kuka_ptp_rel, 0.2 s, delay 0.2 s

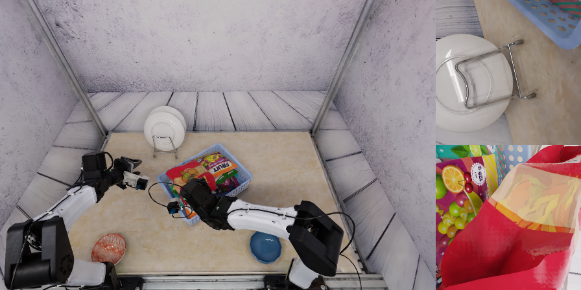R joints 60 93 59 -6 32 -70, 298 28 171, 79 29 -54, 48 26 84, 53. L joints 8 82 47 -4 32 112, 394 269 167, 72 -44 -53, -47 26 -85, 46. Camera -134 -54 893, 66 0 -75, -1 -100 -1

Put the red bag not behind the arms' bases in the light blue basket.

R: PTP_REL {A1 -0.02, A2 -0.04, A3 -0.19, A4 0.25, A5 -0.07, A6 -0.10}
R: GRIP(14.2)
L: PTP_REL {A1 0.00, A2 0.12, A3 0.07, A4 0.06, A5 0.01, A6 0.00}
L: GRIP(46.4)
